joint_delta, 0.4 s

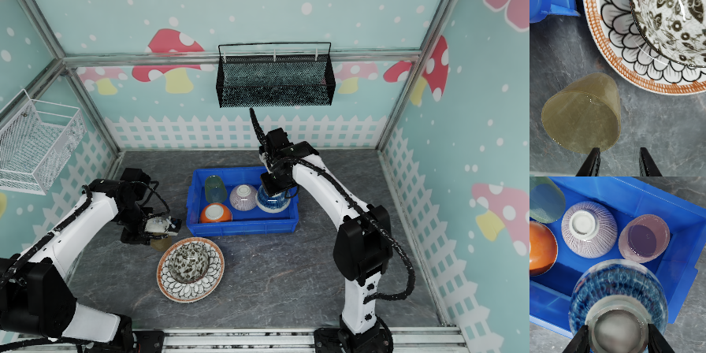R joints 26 109 104 -61 0 0, 402 -102 186, 34 17 -92, 45 -89 0, 47. L joints -8 85 68 -69 0 83, 262 272 133, 7 0 -100, -100 0 -7, 28. Camera -127 -69 884, 64 0 -77, -1 -100 0

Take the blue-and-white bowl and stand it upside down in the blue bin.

R506504387624505510455 L504506452562502498501
